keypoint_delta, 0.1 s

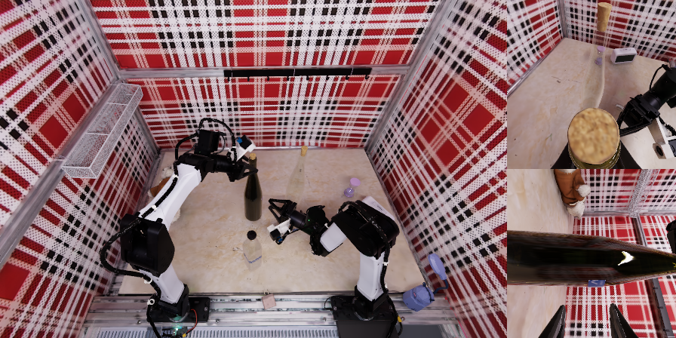R 65 770 453, -82 3 57, -2 -100 3, 43. L -9 606 509, 86 46 24, 31 -8 -95, 30. Camera 898, -1 77 64, 100 1 0

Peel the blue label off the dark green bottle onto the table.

R505497498494491492495500490 L504459491498489520519481465
